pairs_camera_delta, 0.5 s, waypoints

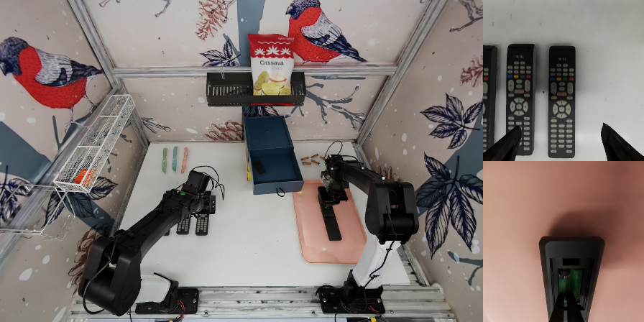R 361 184 944, 1 65 76, 100 -1 0, 6. L -160 171 867, 0 22 98, 100 0 0, 80. Camera 880, -1 -64 -77

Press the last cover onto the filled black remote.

R: position x=-22 y=-95 z=-71 rotation rx=+6.3 ry=-3.8 rz=-2.3 grip=+39 | L: position x=+0 y=+0 z=+0 rotation rx=+0.1 ry=+0.0 rz=+0.0 grip=+1
